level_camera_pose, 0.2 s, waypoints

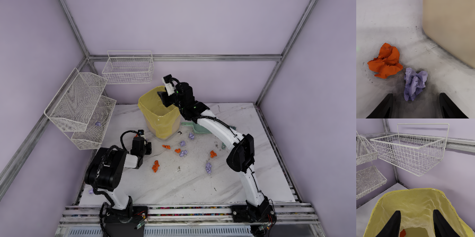R -78 562 634, -64 20 74, 75 0 66, 43. L -209 886 506, -2 65 76, 100 1 1, 59. Camera 904, 0 78 63, 100 0 0
R481640409436520574575500566043 L448721376498565576600501501059

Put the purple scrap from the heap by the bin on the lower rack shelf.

R481640409436520574575500566044 L448720381499561579600500501060
